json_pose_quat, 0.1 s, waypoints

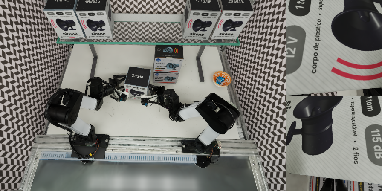R 303 -13 114, 75 62 -23, 28 3 96, 0. L 324 140 113, 63 -75 -21, -27 4 -96, 76. Camera -172 3 919, 46 3 -89, 6 -100 0
{"right": {"position": [0.303, -0.013, 0.114], "rotation": [0.220, 0.387, 0.683, 0.578], "gripper": 0.000}, "left": {"position": [0.324, 0.140, 0.113], "rotation": [0.162, -0.330, 0.703, -0.609], "gripper": 0.076}}

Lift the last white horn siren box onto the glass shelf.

{"right": {"position": [0.277, 0.011, 0.180], "rotation": [0.196, 0.358, 0.681, 0.608]}, "left": {"position": [0.293, 0.109, 0.155], "rotation": [0.127, -0.286, 0.711, -0.630]}}
